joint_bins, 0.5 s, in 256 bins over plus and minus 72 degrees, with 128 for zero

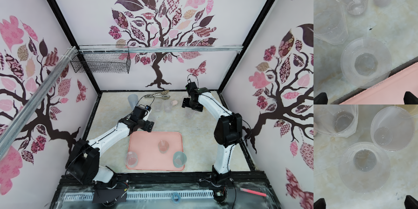R joints 15 115 102 -61 11 33, 441 -219 144, 32 -11 -94, -33 -94 0, 89. L joints -33 85 56 -24 0 -1, 332 107 133, 53 -30 -79, -49 -87 0, 89. Camera -115 40 887, 62 -1 -78, -2 -100 -1

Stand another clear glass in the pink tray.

128 128 128 128 128 128 255 129 148 132 144 130 129 255
